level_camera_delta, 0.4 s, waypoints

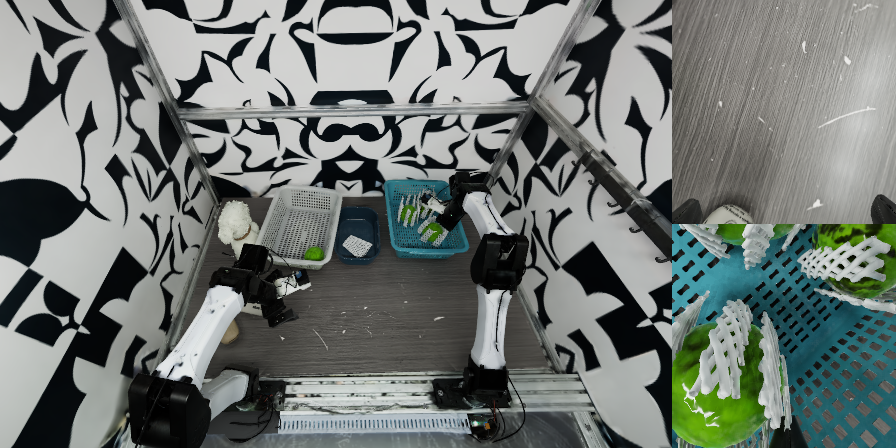R 399 818 668, 3 95 32, 65 -26 72, 2. L -134 763 334, 47 87 17, 34 0 -94, 91. Camera 907, 0 78 63, 100 0 0

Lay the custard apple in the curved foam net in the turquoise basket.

R503495511503498501498 L500500500500500500501
